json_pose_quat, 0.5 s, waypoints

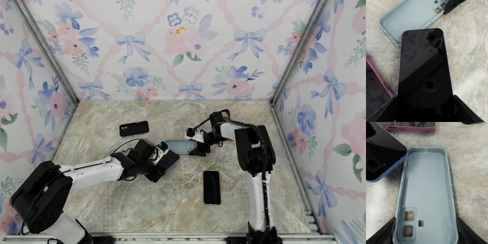R 426 -88 14, 2 76 -65, 100 -2 1, 74. L 293 63 58, 39 -35 -85, -67 -74 0, 72. Camera -114 -45 872, 63 0 -78, 0 -100 0
{"right": {"position": [0.426, -0.088, 0.014], "rotation": [0.289, -0.646, -0.639, -0.303], "gripper": 0.074}, "left": {"position": [0.293, 0.063, 0.058], "rotation": [0.098, 0.897, -0.347, 0.256], "gripper": 0.072}}

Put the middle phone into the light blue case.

{"right": {"position": [0.419, -0.092, 0.011], "rotation": [0.302, -0.647, -0.636, -0.291], "gripper": 0.067}, "left": {"position": [0.318, 0.055, 0.071], "rotation": [0.235, 0.693, -0.637, 0.243], "gripper": 0.060}}
